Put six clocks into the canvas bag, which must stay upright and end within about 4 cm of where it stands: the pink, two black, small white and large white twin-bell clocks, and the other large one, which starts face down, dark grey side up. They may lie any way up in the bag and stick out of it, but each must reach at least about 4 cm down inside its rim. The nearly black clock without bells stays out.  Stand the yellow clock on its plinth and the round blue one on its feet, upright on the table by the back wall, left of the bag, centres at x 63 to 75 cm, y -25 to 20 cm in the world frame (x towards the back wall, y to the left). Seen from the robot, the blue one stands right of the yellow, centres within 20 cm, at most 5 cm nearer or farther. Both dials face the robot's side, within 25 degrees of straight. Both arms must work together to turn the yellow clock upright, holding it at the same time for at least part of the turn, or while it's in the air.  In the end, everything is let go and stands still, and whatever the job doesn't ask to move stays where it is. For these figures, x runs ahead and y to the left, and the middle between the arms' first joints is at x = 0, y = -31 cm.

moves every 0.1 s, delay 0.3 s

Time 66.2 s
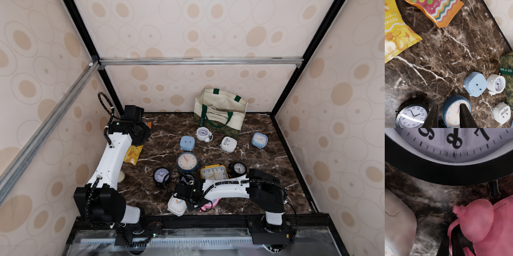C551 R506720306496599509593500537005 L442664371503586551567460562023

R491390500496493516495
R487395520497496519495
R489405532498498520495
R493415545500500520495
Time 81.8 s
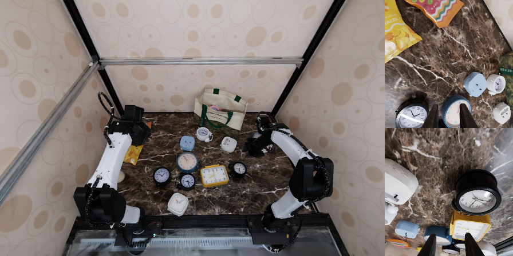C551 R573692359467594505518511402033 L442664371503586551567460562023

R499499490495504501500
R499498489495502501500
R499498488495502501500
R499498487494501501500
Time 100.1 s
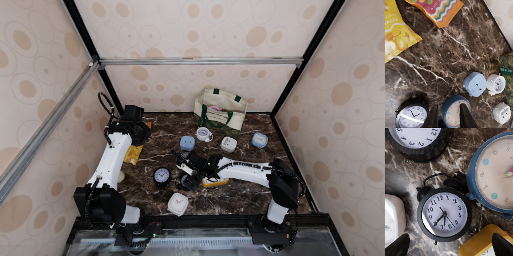C551 R500701332466592519549500587093 L442664371503586551567460562023

R503496495
R503502496
R503505497
R501503499
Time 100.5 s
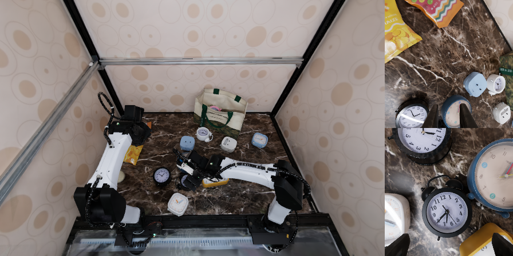C551 R500697331463591520548500588093 L442664371503586551567460562023

hold
hold
hold
R496504500500502500500
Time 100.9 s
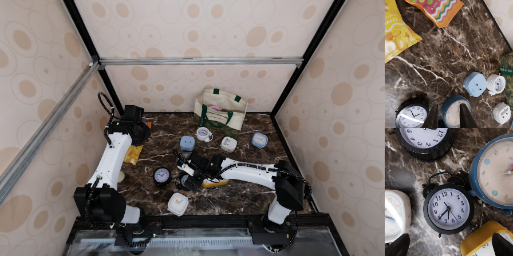C551 R501698330464591519547501588093 L442664371503586551567460562023

R494507500500503500500
R494517500500503500500
R496527502500504500500
R496535504500504500500
R494537506500503500500
R487533510501503502500
R483529512502503503500
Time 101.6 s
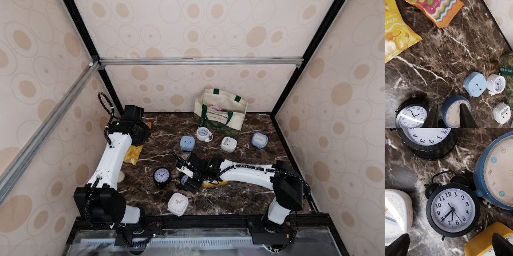C551 R500702329464592518547501588093 L442664371503586551567460562023

R484525512502503503500
R487521511502503503500
R489518509501503502500
R491517509501503502500
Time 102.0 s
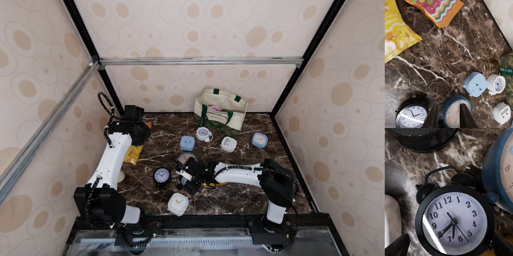C551 R499711330465592517547501588093 L442664371503586551567460562023

R493514508501503501500
R495510507501503501500
R496506506501503501500
R497505506
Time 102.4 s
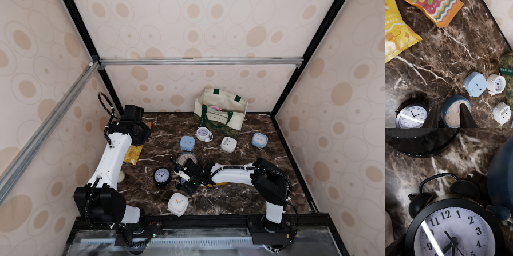C551 R496716331464592518547501588093 L442664371503586551567460562023

R497506506
R498506505
R498505505
R499503504
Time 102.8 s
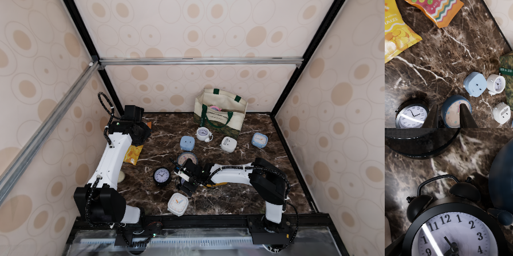C551 R496717331464591518547501588093 L442664371503586551567460562023

R500501504
R500500503
R501500502
hold
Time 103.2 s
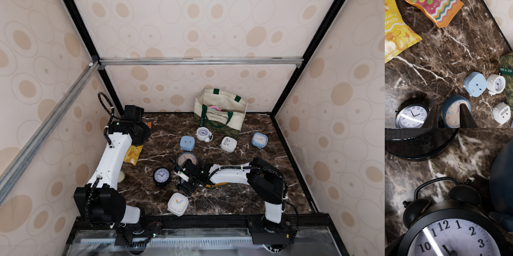C551 R495718332464591519549501587093 L442664371503586551567460562023

hold
hold
R500500500500500500460
R500500500500500500460
R500500499499500500460
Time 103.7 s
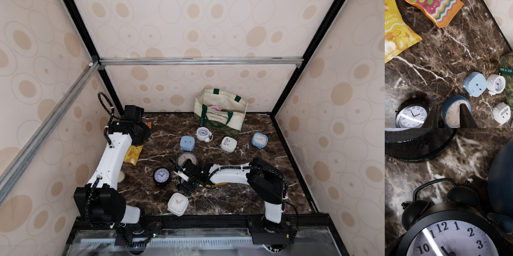C551 R495718332464591520549501587093 L442664371503586551567460562023

R500500500499500500460
R500500499499499500460
hold
hold
